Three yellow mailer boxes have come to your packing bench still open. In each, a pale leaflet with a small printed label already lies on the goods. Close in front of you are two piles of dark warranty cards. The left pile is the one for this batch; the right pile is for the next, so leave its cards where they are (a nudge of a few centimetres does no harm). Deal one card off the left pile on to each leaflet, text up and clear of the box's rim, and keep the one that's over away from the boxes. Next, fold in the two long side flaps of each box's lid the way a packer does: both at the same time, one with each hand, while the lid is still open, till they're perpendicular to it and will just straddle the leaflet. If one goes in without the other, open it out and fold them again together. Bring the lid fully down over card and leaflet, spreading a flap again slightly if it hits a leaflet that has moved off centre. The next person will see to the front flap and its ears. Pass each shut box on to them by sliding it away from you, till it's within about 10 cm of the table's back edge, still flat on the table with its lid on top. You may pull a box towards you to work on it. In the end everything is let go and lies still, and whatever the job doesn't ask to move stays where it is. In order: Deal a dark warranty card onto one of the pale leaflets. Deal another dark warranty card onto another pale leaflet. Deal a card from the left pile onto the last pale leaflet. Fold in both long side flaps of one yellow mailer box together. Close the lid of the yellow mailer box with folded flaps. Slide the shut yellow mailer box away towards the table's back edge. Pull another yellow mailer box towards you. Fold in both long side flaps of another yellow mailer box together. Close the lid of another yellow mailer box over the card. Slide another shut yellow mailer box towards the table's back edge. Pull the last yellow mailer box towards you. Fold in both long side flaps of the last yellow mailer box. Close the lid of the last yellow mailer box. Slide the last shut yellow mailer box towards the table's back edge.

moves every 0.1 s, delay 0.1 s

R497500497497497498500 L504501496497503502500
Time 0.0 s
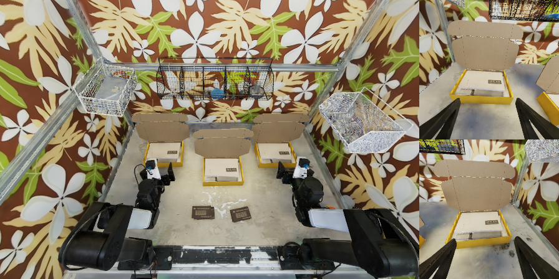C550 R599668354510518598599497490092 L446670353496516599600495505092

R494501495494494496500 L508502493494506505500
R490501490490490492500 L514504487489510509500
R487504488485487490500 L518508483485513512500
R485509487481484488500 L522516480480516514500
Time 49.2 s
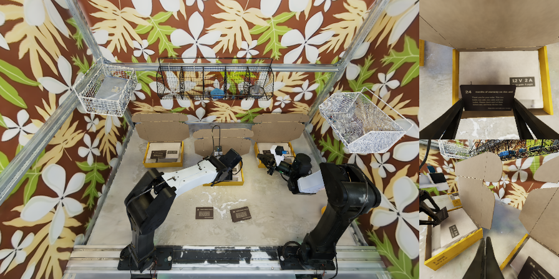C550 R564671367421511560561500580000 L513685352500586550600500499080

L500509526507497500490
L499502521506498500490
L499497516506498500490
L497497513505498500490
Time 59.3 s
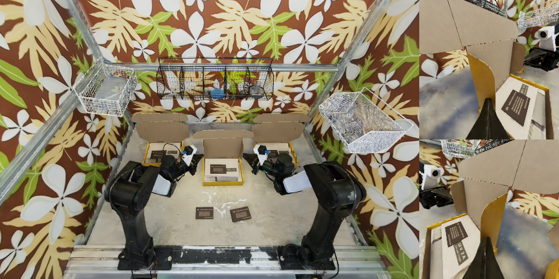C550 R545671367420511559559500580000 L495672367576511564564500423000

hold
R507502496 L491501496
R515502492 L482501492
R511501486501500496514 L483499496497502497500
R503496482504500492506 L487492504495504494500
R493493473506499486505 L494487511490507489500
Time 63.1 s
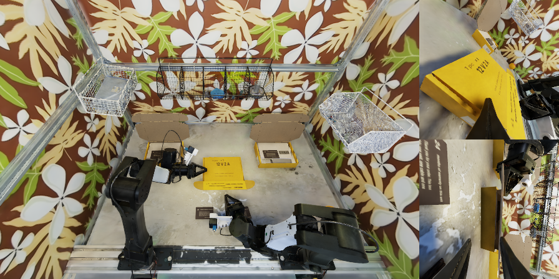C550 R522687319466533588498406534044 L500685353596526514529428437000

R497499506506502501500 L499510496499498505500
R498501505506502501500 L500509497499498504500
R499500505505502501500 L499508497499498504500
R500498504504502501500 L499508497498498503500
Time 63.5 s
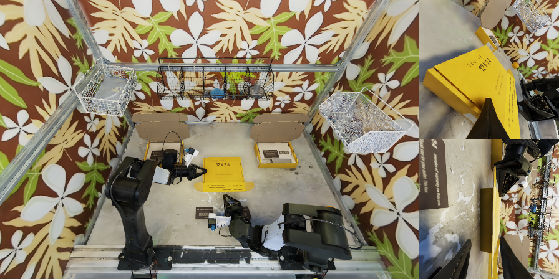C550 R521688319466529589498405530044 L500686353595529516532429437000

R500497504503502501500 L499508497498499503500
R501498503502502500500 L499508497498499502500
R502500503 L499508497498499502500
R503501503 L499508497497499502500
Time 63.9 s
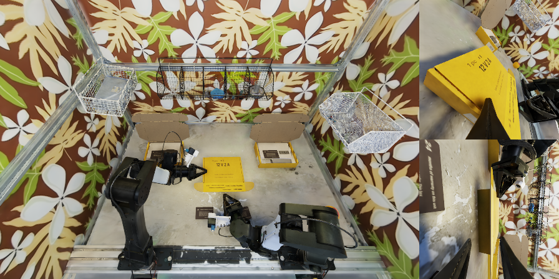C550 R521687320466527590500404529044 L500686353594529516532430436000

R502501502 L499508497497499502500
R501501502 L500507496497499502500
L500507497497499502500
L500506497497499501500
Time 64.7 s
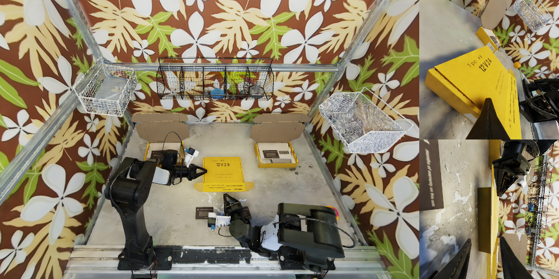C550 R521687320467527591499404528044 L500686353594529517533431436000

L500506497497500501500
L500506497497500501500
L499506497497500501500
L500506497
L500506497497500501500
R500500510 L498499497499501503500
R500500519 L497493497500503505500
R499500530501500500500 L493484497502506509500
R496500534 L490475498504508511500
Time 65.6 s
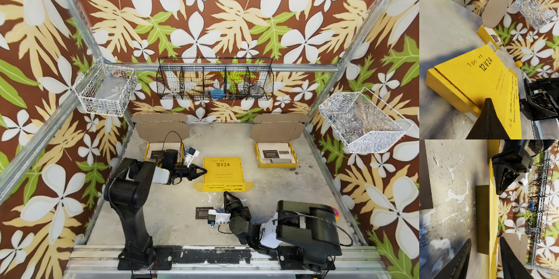C550 R522687325470526592500404527044 L500686352592535516536433436000

R493499529 L484470500507510512500
R492497522500496501500 L480466502511512512500
R491497511500495501494 L475467505513512511500
R492499503500495500494 L471470505514512511500
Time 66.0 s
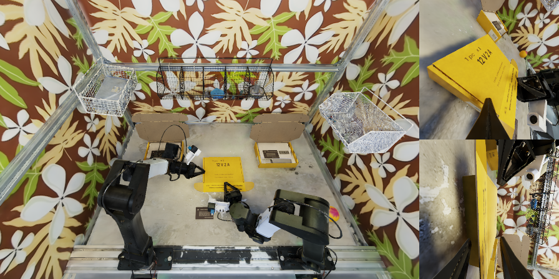C550 R522687335471525592501404527040 L494683351585552506540441430000

R494501499499496500487 L469472504513512511500
R496501498499497500490 L469472504513513512500
R497500499499497500466 L470473506514512512500
R497500499499498500471 L470476506513512512500
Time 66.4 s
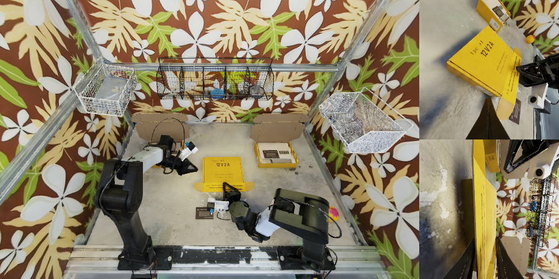C550 R521687334469526592500404527006 L485679351576565501540454421000

R498500499500498500490 L469479507512512511514
L469480510512511511505
R498499513 L468483512512511511500
R496499526 L469486512511511512500
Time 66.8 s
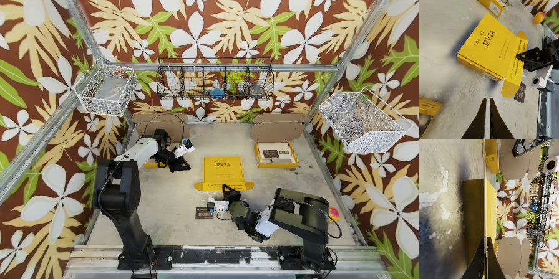C550 R521687335469526591500404527002 L477676351567574498536465414000

R494498539 L471488513510510511506
R493499545500500500499 L473488515510509510506
R494500538 L477488515510507508506
R494501537 L478489516510506507505
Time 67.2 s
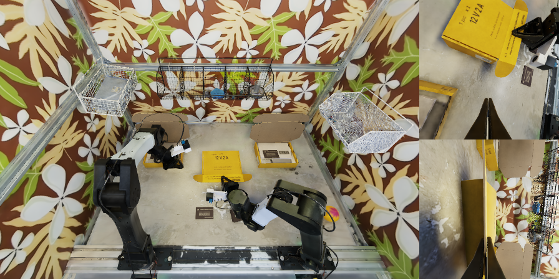C550 R519686350469526592500404527002 L469676352553584495530475408003

R493501538500499500499 L477489517510506507505
R494501537 L479489519510505506500
R495501539 L478490521510505506500
R495501540 L478491521510505507500
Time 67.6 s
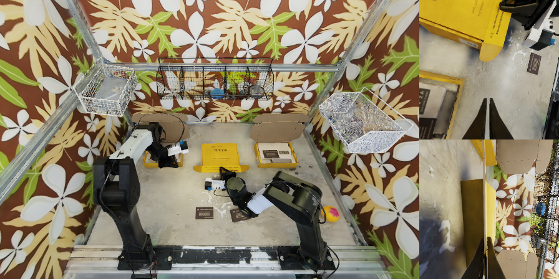C550 R518686362469525592500404527002 L463676353543590495525482405005

R496501537500500499499 L479491521510504506500
R497501539 L478491521510505507506
R498503540 L477492522511505507506
R499504537 L479492523511505506500
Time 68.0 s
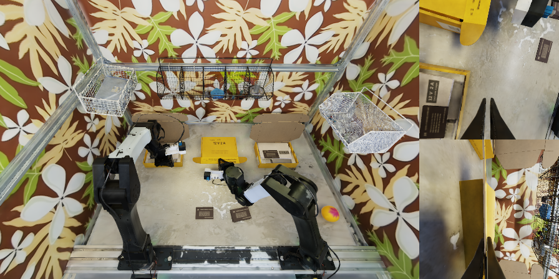C550 R517685373469525592500403526002 L457676355534594495520488403011

R500504539 L478493523511505506500
R500504540 L477493524511505507500
R500504538 L478492524511504506500
R501505540 L477492525511505507508
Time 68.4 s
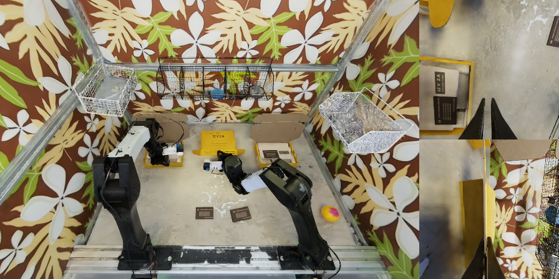C550 R516685386469525592500403526002 L451677357524597497513493401011

R501505541 L476492527512505508508
R501506538 L478492527512505507500
R502506539 L479496527512504506500
R503506540 L479500530513504506500
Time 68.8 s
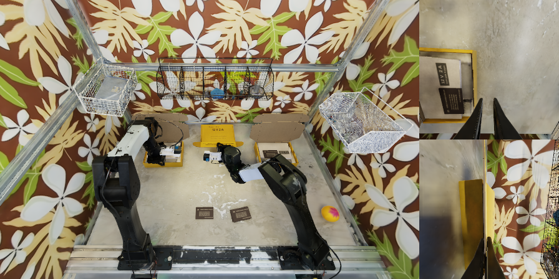C550 R516685400469524592500403526002 L445678359513599499505498400018

R502506537 L482501530513503504500
R503507533 L487505529511501502500
R503507528 L491509526509500499500
R502508519 L494507522508499498500
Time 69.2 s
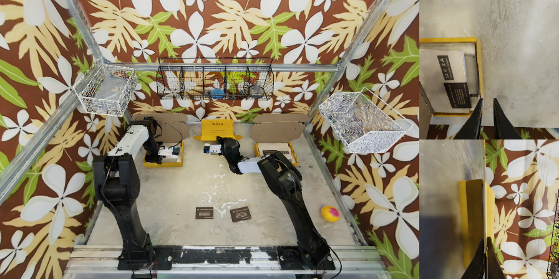C550 R516685410469524592500403526002 L442681363507600502501502400018

R503508511 L496503519508498497500
R503507504 L497497518508497496500
R503507503 L498494519508497496500
R503507503499501499539 L498493518508497496500
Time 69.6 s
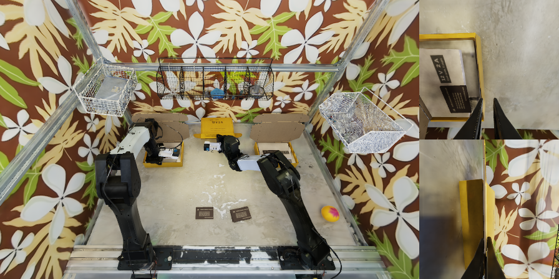C550 R516685412468525592500403526002 L441683363506600502500502400018

R503507503499501499539 L498493518508497496500
R503507502499501499525 L499493516507498496500
R501506500 L501493513506498496500
R499503488 L503494509504499497500
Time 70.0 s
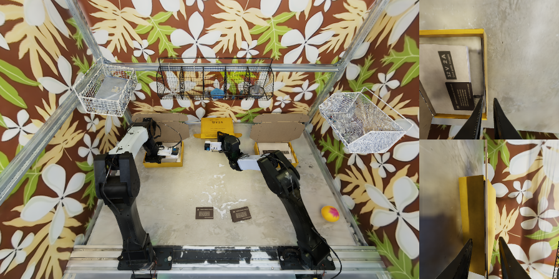C550 R517687413469526592500404527040 L440682366508599507502507400018

R498499477 L503496505502500498500
R500498469 L502498502
R498486469
R495476473504500503500
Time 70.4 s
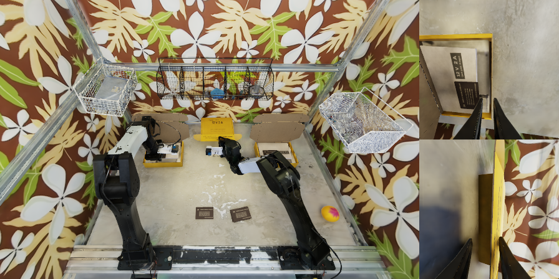C550 R519695404470532590496405532040 L441681368510599509502509400018

R494469480506501505500 L500501498
R496468484506502505500 L500501498
R497468491506502505500 L500501498
R497469492506502505500 L500501498
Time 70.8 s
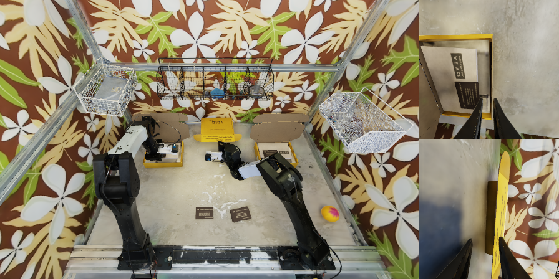C550 R518694400470532590495405532040 L441681368510599509502509400018

R498470491506501505500 L500501498
R498472489505501505500
R497472488505501505500
R496470488505501506500
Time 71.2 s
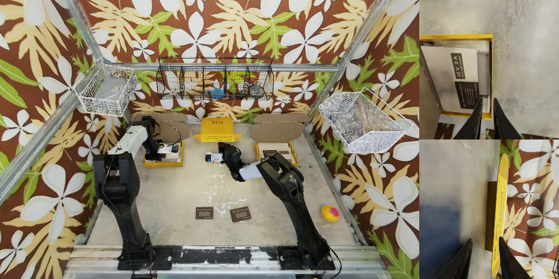C550 R519694398470532590495405532040 L441681368510599509502509400018

R496470491505501506500
R496471494505501506500
R497472497505501505500
R497474497505501505500
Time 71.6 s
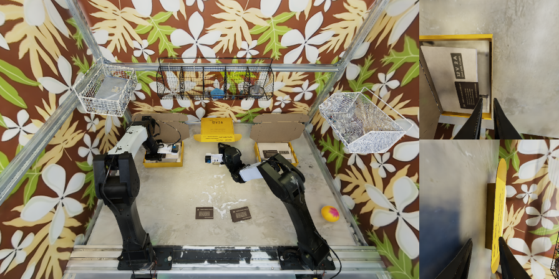C550 R518693396470531590496405532040 L441681368510599509503509400018

R497474497505501505500
R497476498505501504500
R497483499504501503500
R500494499
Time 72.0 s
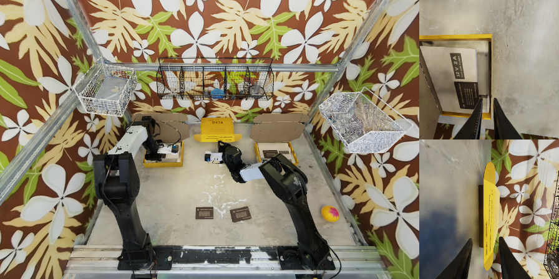C550 R517685396470525592500404526040 L441681368510599509503509400018

R501503499
R502506499
R501504500
R500504500
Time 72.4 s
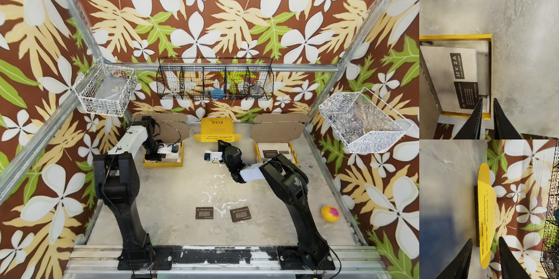C550 R517685396470525592501404526040 L440681367510599509503509400018

R500504500
R500504500
R500504500
R500504500
R500504500
R500504500
R500503500 L500509499497500500500
R500503500 L500517498494500499500
R500503500 L500523498492500499500
R500503500 L501521500493500500500
R500503500 L500510503497500500500
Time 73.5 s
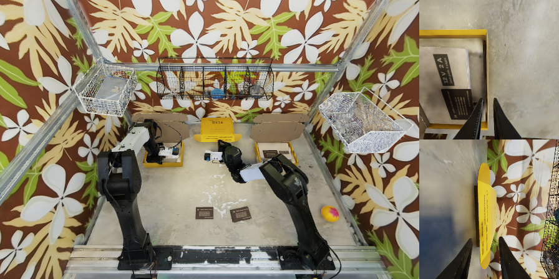C550 R517685396470525592501404526040 L441690365510599499503499400018

R500503500 L500503506
R500503500 L499501507
R500503500 L500500507
R500503500 L500500507
R500503500 L500499506
R500503500 L499499506
R500503500 L499499506
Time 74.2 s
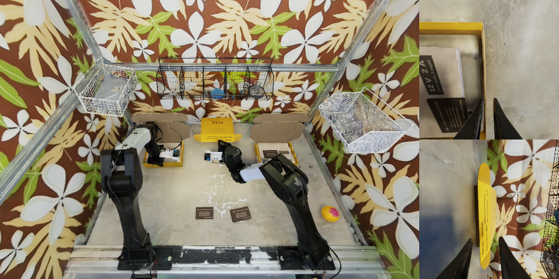C550 R517685396470525592500404526040 L441691366510599498503498400018

R500502500 L500499505
L500499504502500500481
L500498503501500500481
L500499502501500500494
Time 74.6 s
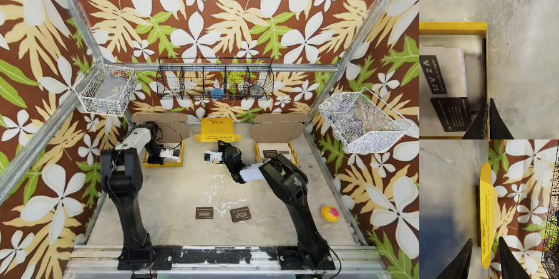C550 R518686396470526592500404527040 L440691367510600500503500400003

hold
L500496501
L500492501
L500489501
L500486501
L500486500
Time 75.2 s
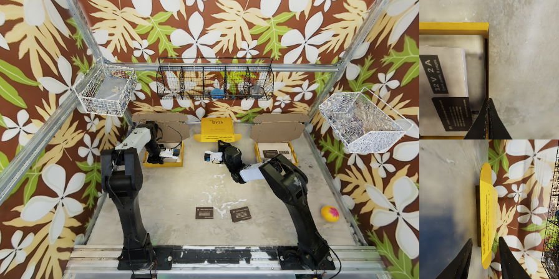C550 R518686396470526592500404527040 L440690366510600499503498400003

L500487501
L500489503
L500489504
L500489504
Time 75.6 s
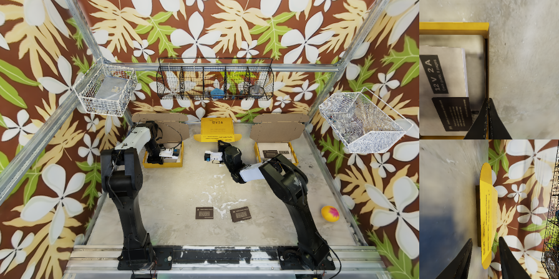C550 R518686396470526592500404527040 L440690366510599498503497400003

L500489504
L501490504
L501492504
L500493503
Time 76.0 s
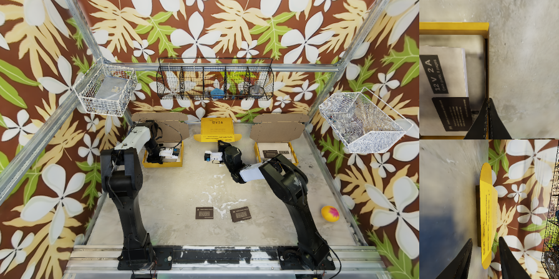C550 R518686396470526592500404527040 L440689366510599498503498400003

L500493503
L500494502
L501494502
L500495501
L500495501
L500495501
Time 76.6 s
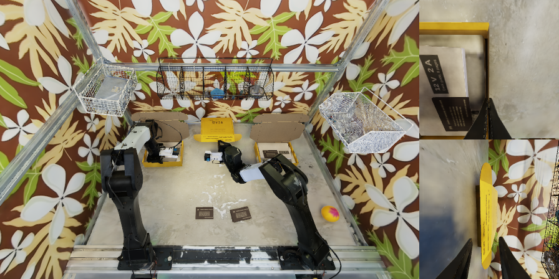C550 R518686396470526592500404527040 L440688367510600499503499400003

L501497501
hold
hold
hold
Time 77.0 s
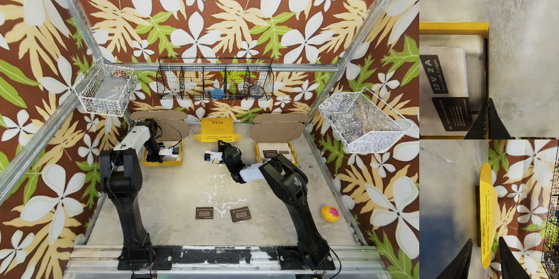C550 R517686396470526592500404527040 L440687367510600500503500400003

hold
R501499499498499502500 L504501498
R502498498497498503500 L508501495500499499497
R505496496496498506496 L516502489500497499497
R506493493495497508500 L526502483499496499497
R508490491494497510493 L535502479499495499497
R510485491494497512495 L540503478500494499497
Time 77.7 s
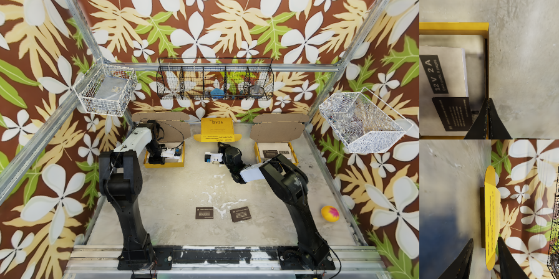C550 R518689394467531589503406533033 L448687361510600500505499400003

R507480494496498511500 L531504483500493499497
R506480493496497511500 L530504483500492499497
R506482492495497511500 L531504484501491500497
R507486491494497510500 L529505483500492500497
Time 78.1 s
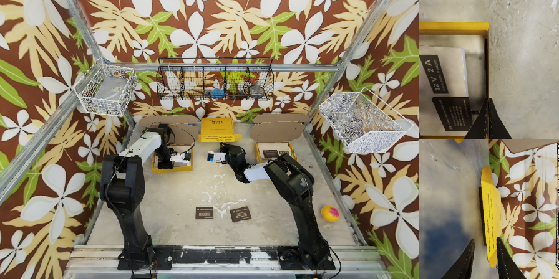C550 R520686392462532587510408538032 L459686355510599500509499400003

R507485491494497511492 L533505481500492500497
R507484490494497512492 L534505481500491500497
R507485491495497510500 L526506484500491500497
R507485491494497511500 L525505484500492501497
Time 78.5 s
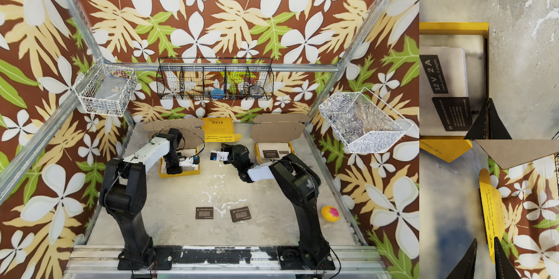C550 R522685391459533585515411542025 L469686349511599500513499401003

R508484490493496512500 L524505486501491501497
R509484488492496513492 L520507488500492501497
R509483487492496514492 L515508490500494501497
R507484487492496514493 L506510496500495501497
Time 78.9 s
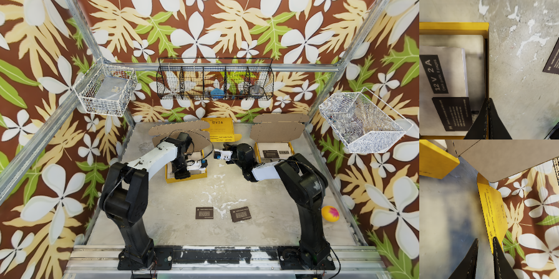C550 R525682389453535581523416549017 L477686344511599501517499402003

R506485486491495514500 L501512499500496501497
R506486486491495514495 L498513500501497502497
R506486486491495515500 L498514501
R505486487491495515500 L497512501
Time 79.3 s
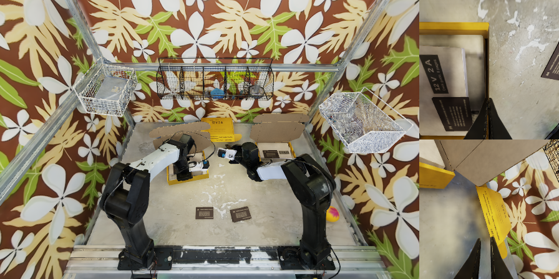C550 R527681387447535577530423556011 L477688344511599501520499402003

R504487486491495514500 L498510501
R504486486491495514500 L498508502
R504486486491495514500 L497508501
R503486487491495514500 L497508500499499502519
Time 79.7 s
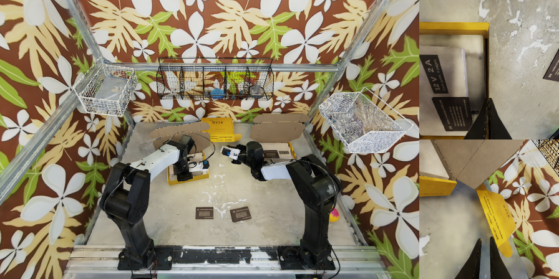C550 R528679385440535572536431563011 L477688344512599502520500402003

R502487487491495514500 L497508500499499502519
R501488486490495514495 L497508499499499502515
R501488486490495514495 L496508496498499502500
R501487486491495514500 L496506494497499502500
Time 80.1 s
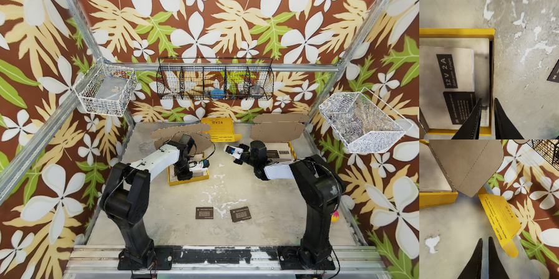C550 R529678383434533567541442570003 L477689346511599505521503402021

R501487487491495514500 L497503493496500502500
R500486487491495514496 L498497495497500501500
R499485488492495515500 L499493495497500501500
R499484488493495515500 L496482496500499499500
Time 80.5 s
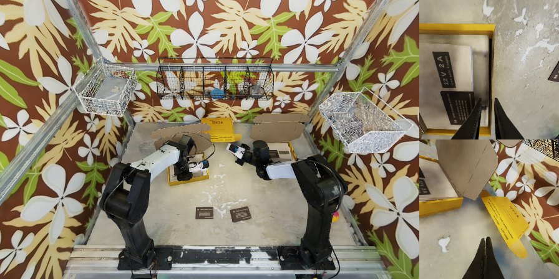C550 R529678381428532562545454576000 L476689345510599504521502402021

R498484489493495515500 L494471498504498497500
R497485489493495515500 L488471501508495490500
R497487490492495514500 L483477502510493485500
R497489489492495514500 L478488502510492480493
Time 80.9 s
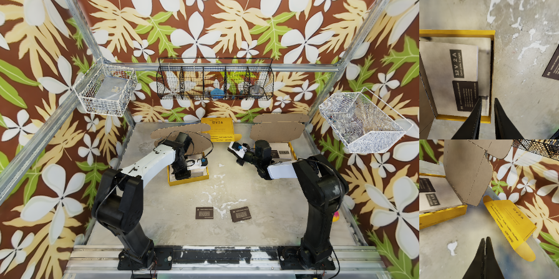C550 R528675380422527557547465581000 L473681345516598513526508404021

R498492490491495514500 L481494504510493478493
R498494490491495514500 L487493508512495476493
R498497490491495514500 L489490511514496476500
R498500490490495513500 L490488512515496475500
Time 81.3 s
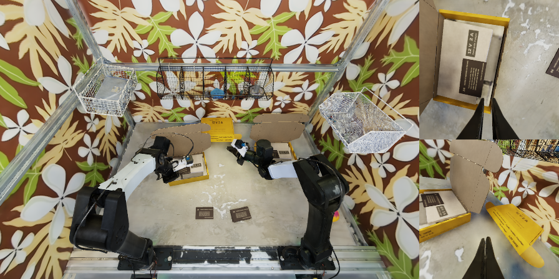C550 R527672378418521553548476585000 L464681345532592524540510409012

R498500490490495513500 L490486512516496475500
R495499491490495513500 L489485512517497475495
R492499492490495513500 L488484512517497475495
R484499495491495512500 L487484514518497475500
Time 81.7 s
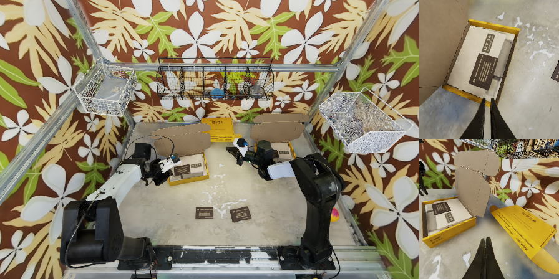C550 R525673377413515548547491588000 L456679347548577541554511416006

R477496499493496510500 L486483514518497475500
R474493503496497508500 L484483515519497475500
R473491503498497505500 L482482516519497475500
R480494503499499503500 L479484517519496475500
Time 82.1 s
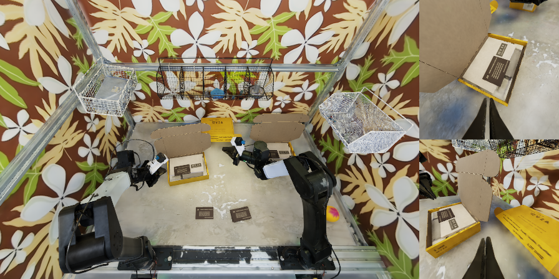C550 R517672378411511543543498590000 L447676350558558557564511424006

R486498504 L478487517517496475500
R493502502 L475488517517496475494
R496504501497501501500 L475486517517497477494
R499505500497501501500 L482486514515499482500
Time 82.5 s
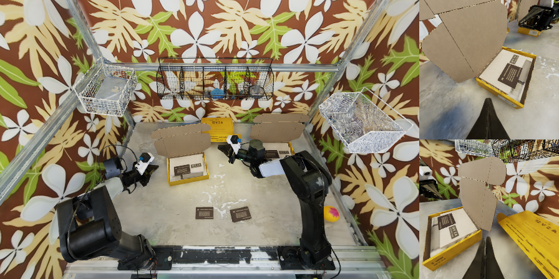C550 R515671379410510543543497590000 L439676355562540568572506431000

R499504500 L486487511513500485500
R499503500 L488488510512501487500
L487491508510500488500
L488494506508500490500
